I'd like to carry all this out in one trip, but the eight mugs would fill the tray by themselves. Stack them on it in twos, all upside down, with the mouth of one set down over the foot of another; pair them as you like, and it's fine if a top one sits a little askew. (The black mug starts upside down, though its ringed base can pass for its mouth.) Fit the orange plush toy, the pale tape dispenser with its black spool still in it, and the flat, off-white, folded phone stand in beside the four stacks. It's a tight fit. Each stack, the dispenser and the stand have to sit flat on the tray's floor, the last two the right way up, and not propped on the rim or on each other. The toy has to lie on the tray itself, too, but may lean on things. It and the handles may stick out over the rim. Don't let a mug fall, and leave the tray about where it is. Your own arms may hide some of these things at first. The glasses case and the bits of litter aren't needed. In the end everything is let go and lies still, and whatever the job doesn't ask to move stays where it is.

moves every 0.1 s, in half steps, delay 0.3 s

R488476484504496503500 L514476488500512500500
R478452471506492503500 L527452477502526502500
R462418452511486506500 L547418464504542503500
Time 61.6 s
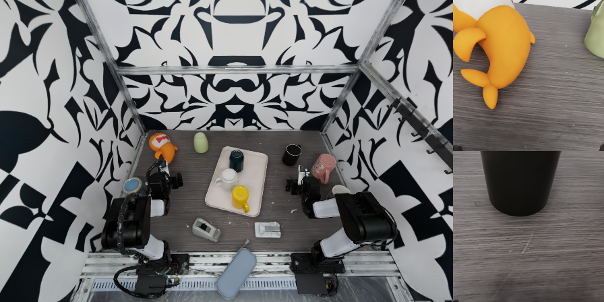C551 R593708377508551585599491496094 L433698381492542590599496511094

R451398443513484508500 L557402453503554505500
R449402430509482509500 L566408444497562506500
R450420423503482508500 L574410443493568505500
R452434419497482508500 L579416440491570505500
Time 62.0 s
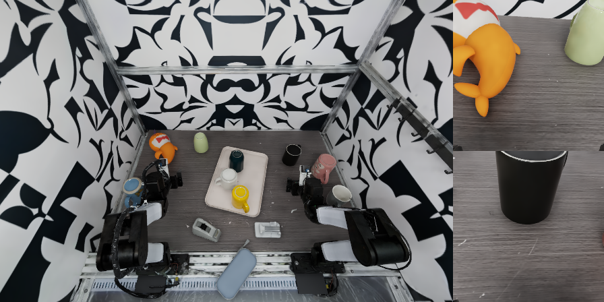C551 R590698372505546589600491499094 L437689378502539592600496500094

R452436421493482507500 L580420434489570505500
R453426427495484507500 L575432436489566505500
R457412430499486508500 L569438439492560503500
R466422437499490506500 L556454445492550501500
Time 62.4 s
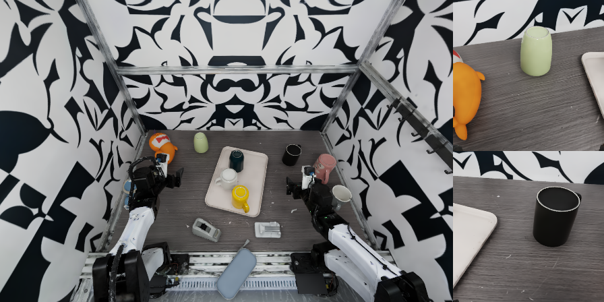C551 R581679361492535593599495510094 L446671371527537589596500471094

R478432442499494506500 L545460452494540501500
R490450458499500504500 L531474466498528500500
R496458467499504504500 L521482477500518500500
R507468481502506502500 L512488485500510498500
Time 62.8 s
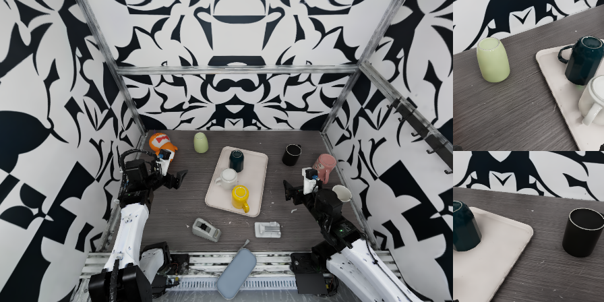C551 R572664350478530593597499524094 L454661365548540578585500448094

R511472491504508503500 L507486491502508498500
R514476498503510505500 L505482493504506499500
R512474500505508505500 L505480495506506501500
R508472499505506505500 L503482496506504501500
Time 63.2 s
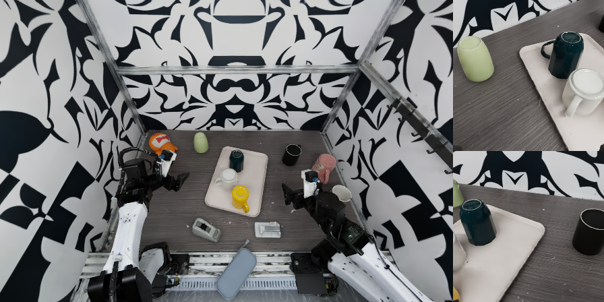C551 R569661345475532591596500527094 L457660362554542573581498441094

R506470499507504505500 L502486498
R504472499507504505500 L500492498
R504482501505502505500 L500496500
R502492500
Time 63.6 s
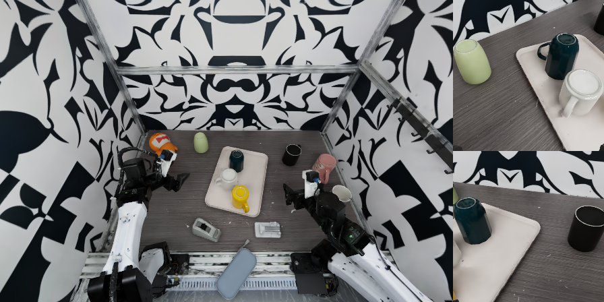C551 R570661345477533591597499525094 L457659361555541572580499440094

R502496502
hold
hold
L526510516494498503500
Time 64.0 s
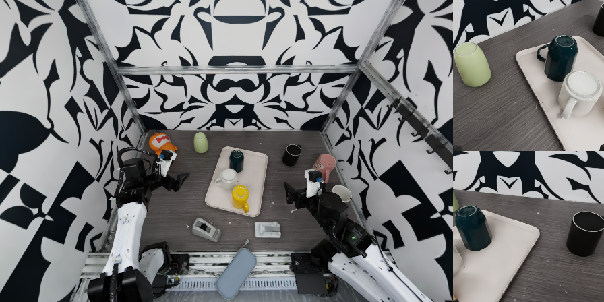C551 R571658345477530593597501524094 L457658361556541572579500439094

L554522532489496509500
L586538554480492513500
L593550573476484517500
L589554587473474521500
L585554590475470521500
L583550590477468521500
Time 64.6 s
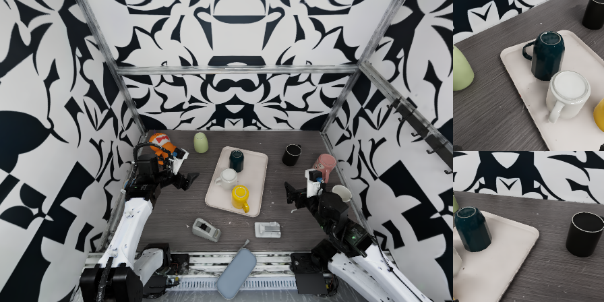C551 R571658345477530593597501523094 L470661364558548566575499434094

L585552588477468521500
L589554585477470523500
L590560577475472523500
L578562563473474523500
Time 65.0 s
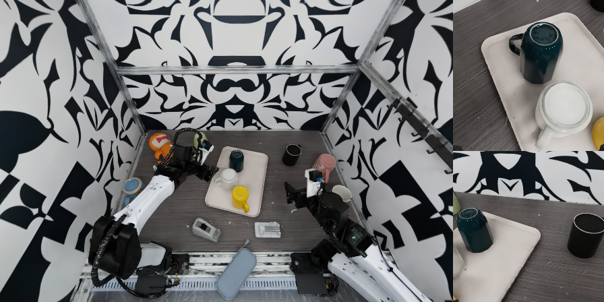C551 R570657345477529593597501524094 L488669376550563560578498437094

L566564551473476523500
L544558534477480521500
L531554522479482517500
L509546505484486514500
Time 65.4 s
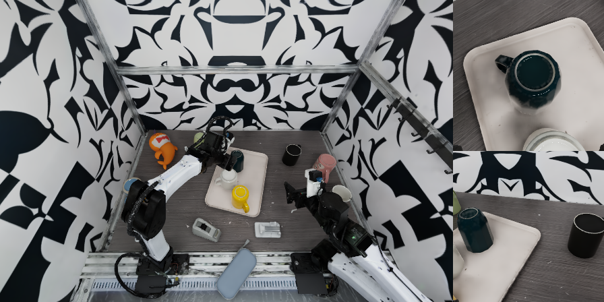C551 R570657345477529593597501524094 L507675389540573555582498443094

L498538498488488513500
L491534493490490511500
L495528495495492509500
L498528498495494507500
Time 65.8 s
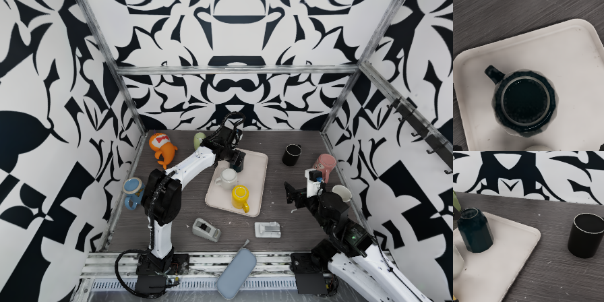C551 R570657345477529593597501524094 L513678394535578552584498446094

L498528498495494507500
L498524500495496505500
L498516500
L498506502
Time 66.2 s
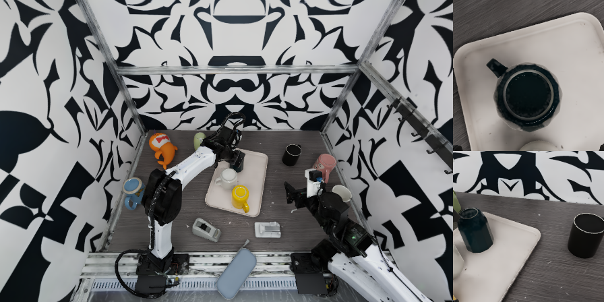C551 R570657345477529593597501524094 L512679393532580551585499448094

hold
hold
hold
L509518511
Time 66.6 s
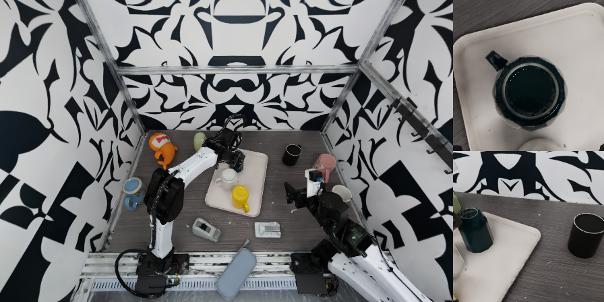C551 R570657345477529593597501524094 L512682393529582550586500450094

L517538523502500498500
L524554533
L525558536
L522534529505500497500
L520518531509500495500
L520508531509500495500
